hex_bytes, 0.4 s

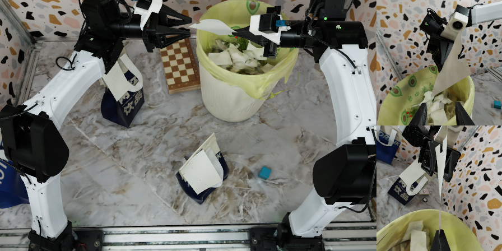R 109 476 450, -94 22 25, 9 -55 83, 0. L -10 468 461, 100 -4 -8, -7 21 -98, 32. Camera 843, -1 91 42, 100 1 0

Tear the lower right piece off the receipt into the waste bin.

800800800800800800FFF7CF8838E7846829AC2A63
